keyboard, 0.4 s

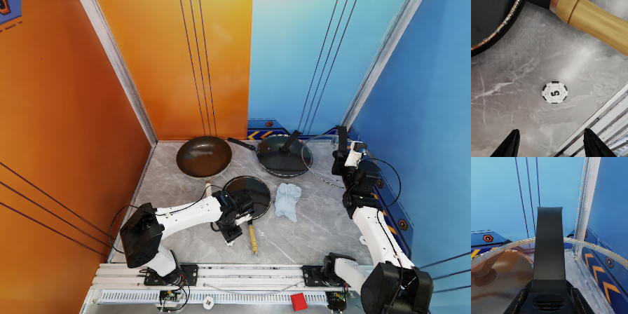R 423 585 513, 18 13 98, 98 1 -18, 37. L -38 795 286, 1 100 0, 53 -1 -85, 58. Camera 885, -1 75 66, 100 1 0

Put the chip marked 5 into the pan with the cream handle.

R> w1 x37 L> x1
